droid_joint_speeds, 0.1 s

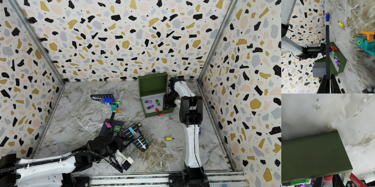R joints 2 142 120 -76 -19 88, 448 -241 36, -11 31 -94, -99 -5 10, 14. L joints -62 66 22 24 -2 96, 166 -11 171, 46 -83 -32, -6 34 -94, 5. Camera -119 -55 884, 64 -2 -77, -3 -100 0

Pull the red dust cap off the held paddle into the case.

[0.00, -0.01, -0.02, 0.09, -0.01, 0.00, 0.68, 0.00, 0.00, 0.00, 0.00, 0.00, 0.00, 1.00]
